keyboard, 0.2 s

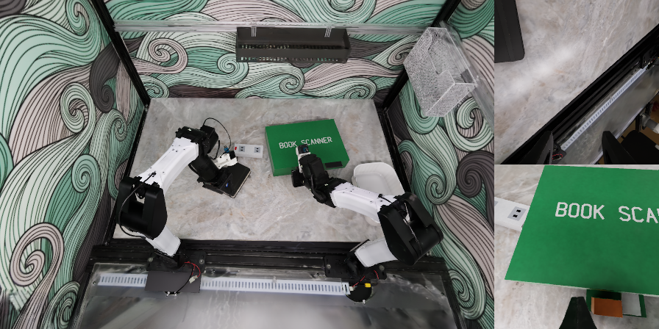R 185 873 491, -18 66 73, 97 1 22, 0. L -80 805 366, 47 82 -32, 74 -57 -36, 45. Camera 956, -1 86 51, 100 1 0

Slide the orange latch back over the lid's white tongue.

R> d2 f14 e1
